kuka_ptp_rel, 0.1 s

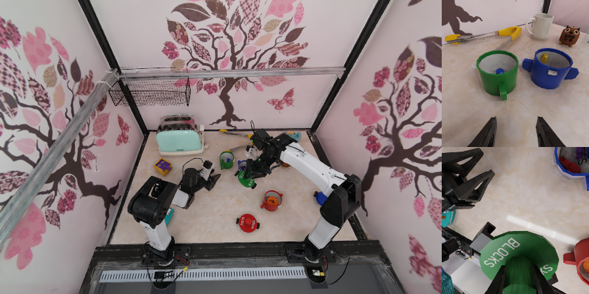R joints 33 99 94 -72 -22 24, 268 -57 192, -3 42 -91, 18 -89 -42, 28. L joints -22 101 27 53 23 5, 356 96 79, 66 -67 -33, -70 -71 5, 41. Camera -139 68 879, 65 0 -76, -2 -100 -1

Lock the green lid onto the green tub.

R: PTP_REL {A1 2.54, A2 2.32, A3 1.60, A4 -1.46, A5 2.83, A6 2.98}
R: GRIP(0.0)
L: PTP_REL {A1 -1.98, A2 1.41, A3 1.56, A4 -0.18, A5 -4.04, A6 -0.91}
L: GRIP(41.1)
